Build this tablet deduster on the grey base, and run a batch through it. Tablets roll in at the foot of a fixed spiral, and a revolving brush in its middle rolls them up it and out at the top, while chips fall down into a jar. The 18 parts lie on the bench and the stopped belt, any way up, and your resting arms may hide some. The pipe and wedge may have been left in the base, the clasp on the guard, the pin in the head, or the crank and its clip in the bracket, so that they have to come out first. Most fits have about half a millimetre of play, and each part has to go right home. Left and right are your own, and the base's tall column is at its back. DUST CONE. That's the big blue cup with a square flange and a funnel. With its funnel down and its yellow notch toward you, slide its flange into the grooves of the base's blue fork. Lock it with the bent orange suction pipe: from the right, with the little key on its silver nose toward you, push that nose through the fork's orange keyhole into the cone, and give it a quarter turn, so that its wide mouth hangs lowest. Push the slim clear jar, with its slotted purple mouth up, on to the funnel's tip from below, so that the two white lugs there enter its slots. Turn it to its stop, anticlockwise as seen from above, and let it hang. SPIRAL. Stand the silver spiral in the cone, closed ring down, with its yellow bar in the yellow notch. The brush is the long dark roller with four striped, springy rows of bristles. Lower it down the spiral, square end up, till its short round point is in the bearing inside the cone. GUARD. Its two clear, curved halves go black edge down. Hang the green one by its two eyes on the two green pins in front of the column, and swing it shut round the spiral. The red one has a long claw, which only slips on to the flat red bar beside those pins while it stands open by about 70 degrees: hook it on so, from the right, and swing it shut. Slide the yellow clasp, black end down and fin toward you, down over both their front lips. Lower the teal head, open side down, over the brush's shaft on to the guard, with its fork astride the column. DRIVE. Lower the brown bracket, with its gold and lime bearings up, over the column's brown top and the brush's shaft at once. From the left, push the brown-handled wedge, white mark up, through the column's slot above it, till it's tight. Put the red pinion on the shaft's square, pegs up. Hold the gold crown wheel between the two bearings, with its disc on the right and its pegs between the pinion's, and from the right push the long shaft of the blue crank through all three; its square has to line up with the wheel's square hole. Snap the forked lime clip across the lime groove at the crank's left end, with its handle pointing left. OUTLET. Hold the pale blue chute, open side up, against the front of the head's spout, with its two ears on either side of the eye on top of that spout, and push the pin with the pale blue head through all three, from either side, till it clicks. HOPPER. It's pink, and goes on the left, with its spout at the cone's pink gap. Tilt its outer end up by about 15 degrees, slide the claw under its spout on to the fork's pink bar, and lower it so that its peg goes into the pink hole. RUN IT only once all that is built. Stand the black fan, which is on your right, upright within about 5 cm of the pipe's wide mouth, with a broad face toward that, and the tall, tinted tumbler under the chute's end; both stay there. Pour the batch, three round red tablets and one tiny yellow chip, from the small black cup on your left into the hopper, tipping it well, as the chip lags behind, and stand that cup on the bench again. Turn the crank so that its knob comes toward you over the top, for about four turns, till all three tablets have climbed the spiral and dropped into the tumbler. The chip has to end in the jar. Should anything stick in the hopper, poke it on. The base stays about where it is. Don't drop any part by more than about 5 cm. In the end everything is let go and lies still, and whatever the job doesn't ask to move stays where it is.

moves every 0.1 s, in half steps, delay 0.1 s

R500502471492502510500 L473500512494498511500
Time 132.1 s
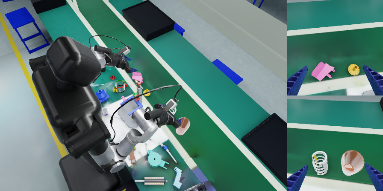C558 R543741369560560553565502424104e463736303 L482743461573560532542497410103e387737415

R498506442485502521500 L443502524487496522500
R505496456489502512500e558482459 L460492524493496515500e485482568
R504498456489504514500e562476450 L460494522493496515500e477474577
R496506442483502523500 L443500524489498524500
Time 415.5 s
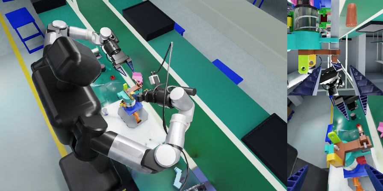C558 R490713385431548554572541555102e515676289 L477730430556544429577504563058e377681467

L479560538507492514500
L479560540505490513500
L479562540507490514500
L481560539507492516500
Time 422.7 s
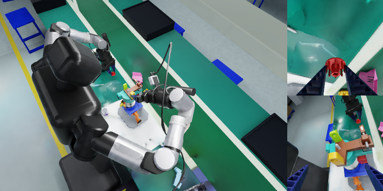C558 R490713385431549554573541555102e514681289 L442784476515597481564505576035e380681468

L560414468506524510490
L561410462508522508490
L558414459509518506490
L549416445505514503490e526484502
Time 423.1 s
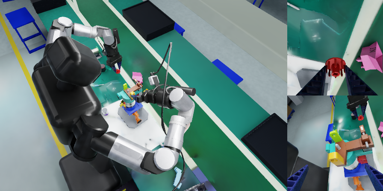C558 R490713385431549554573541555102e514681289 L453769470507598484573506568035e386676469

L544418440502512500490e520488500
L540420431498510498490
L535422426499508496490
L532424421499506496490
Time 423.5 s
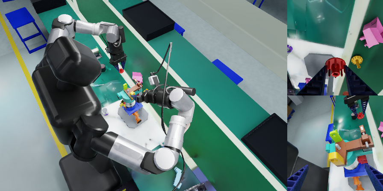C558 R490713385431549554573541555102e514681289 L460753455506598483577506563035e390672469

L531424423499506496490
L532424421499506496490
L532424421497506495490
L531424423497506493490
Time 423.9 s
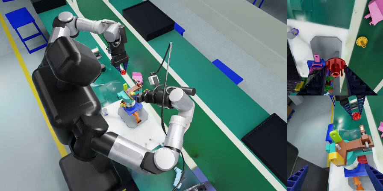C558 R490713385431549554573541555102e514681289 L466737439507598481579506561035e396668469

L531424423499506494490
L530422421499506496490e555492490
L532422421499506496490e560490487
L531422423497506493490
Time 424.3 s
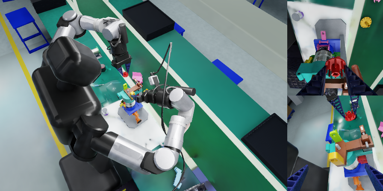C558 R490713385431549554573541555102e514681289 L472722423509597480581505558035e406665467

L531424423497506493490
L529432424499506496490
L527438424499506496490
L512484437501508496490
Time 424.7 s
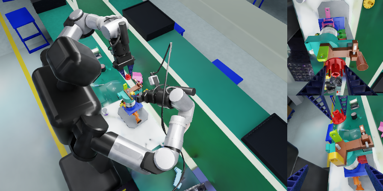C558 R490713385431549554573541555102e514681289 L477708405512597478584502554035e418661462

L499524451503508497490
L490540461504508499490
L493522478e505496497
L496522491e498498502
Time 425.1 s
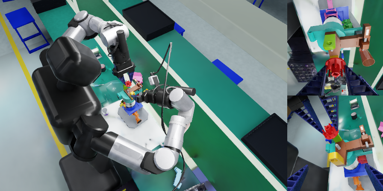C558 R490713385431549554573541555102e514681289 L476713398512597479587501550035e422662460

L500526498
L498528498
L497522495
L498520498500502500490
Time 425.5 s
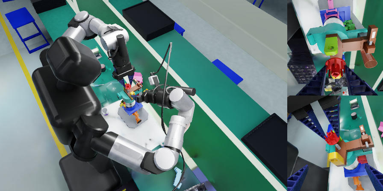C558 R490713385431549554573541555102e514681289 L476718398512597479587500550035e422663461

L498516498
L498514498
L500512498
L500512498
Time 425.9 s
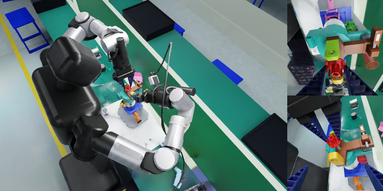C558 R490713385431549554573541555102e514681289 L476721397512597479587500549035e422664461

L498512498
L498510498
L500504500
hold
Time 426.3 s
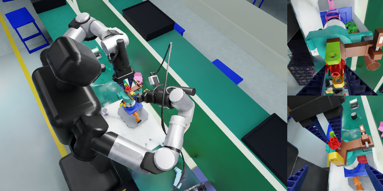C558 R490713385431549554573541555102e514681289 L476722397511597479587500549035e422665461

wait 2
L500504500
L500508500
L500508500
L500508500
L500508500
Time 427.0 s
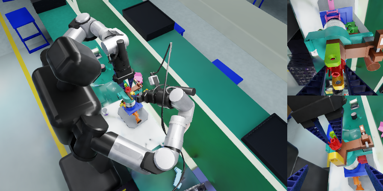C558 R490713385431549554573541555102e514681289 L476723397512597479587500550035e422665461

L498508500
L500506500
L500506500
L500506500
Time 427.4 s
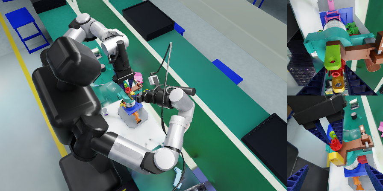C558 R490713385431549554573541555102e514681289 L476724397512597479587500550035e422666461

L500508498
L500510498
L500512500
L500510500
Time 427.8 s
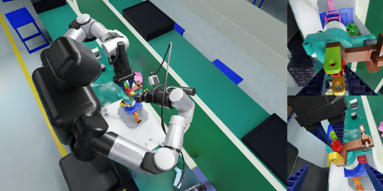C558 R490713385431549554573541555102e514681289 L476726397512597479587500550035e422667461

L500508500
L500508500
L500510500
L500512500
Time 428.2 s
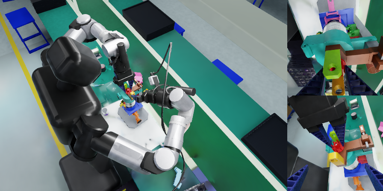C558 R490713385431549554573541555102e514681289 L476728397512597479587500550035e422668461

L500510500
L500506500
L500504500
L500504500
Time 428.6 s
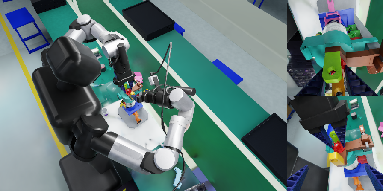C558 R490713385431549554573541555102e514681289 L476729397512597479587500550035e422668461

L500504500
L500504500
L500504500
L500504500
L500504500
L500504500
L500504500500502500514
L500504500500502500512
L498504500500500500509
hold
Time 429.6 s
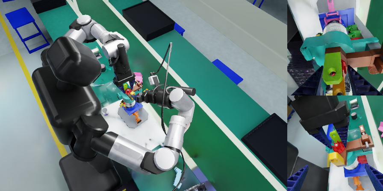C558 R490713385431549554573541555102e514681289 L476729397512597479587500549046e422668461

hold
hold
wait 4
R514524485494496490460 L502486498
R525548469486494481460 L503474497
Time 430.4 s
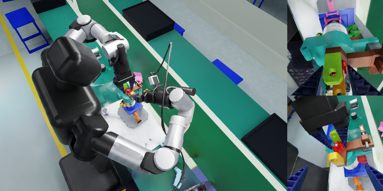C558 R491715384432551552573540555089e514681289 L475729397511597479587500549046e422668461

R524542473487496483460 L505474497
R524540473487496483474 L505466497500500500534
R530552468484494478486 L505454495500500500534
R524542473488494481500 L508458493498500498521
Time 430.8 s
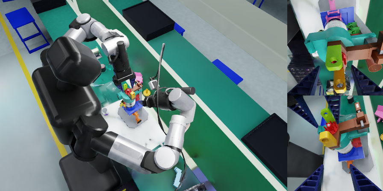C558 R497726377439567543577535554044e515679289 L476721396511597479587500549077e422664461

R524540473488494481500 L501454504498496498500
R530550466484494478500 L497442516500490498500
R522542472487494483500 L501446515501492496500
R522540472487494483500 L500456529499488496500
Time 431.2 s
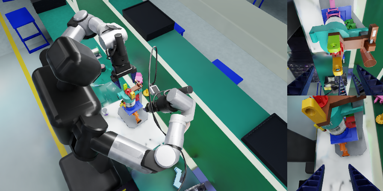C558 R502734372447577535579530554044e515677289 L475712398513597479585499552079e420660461

R528548467484494478500 L496456548497480495500
R523542470485496482500 L495464542497482495500
R521540472487494483500 L503496544499482494500
R525546469486494481500 L508520555500478492500
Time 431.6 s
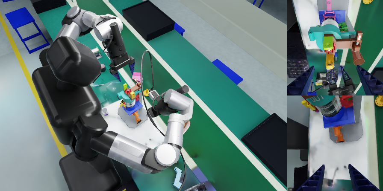C558 R508745365458588524581524554044e515677290 L476708409521596481576496565079e411658465

R522542472487494483500 L508526555499478494500
R522540474487494483500 L509528553499478494500
R522542472486494481500 L512532556497478493500
R521542470485494482500 L510534555497478493500
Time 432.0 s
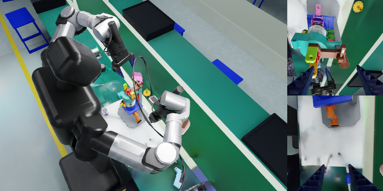C558 R513754359470595513582518555044e515678291 L478713421529594484564493577079e402660468

R523544470487494483500 L511540554499478494500
R525548469486494481500 L511546552499476496500
R521544472485494482500 L511544545497478497500
R519544471485494482500 L514546540497480497500e483530504
